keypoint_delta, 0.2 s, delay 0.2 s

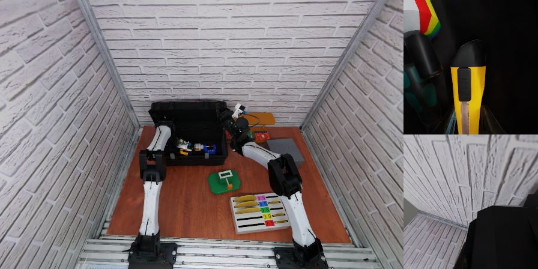R 75 584 699, -47 -30 83, -2 94 33, 7. L -151 862 619, 23 97 9, -28 15 -95, 29. Camera 894, -1 76 65, 100 2 0

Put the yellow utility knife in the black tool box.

R500500500500504502500496499 L500500500496502489503498512
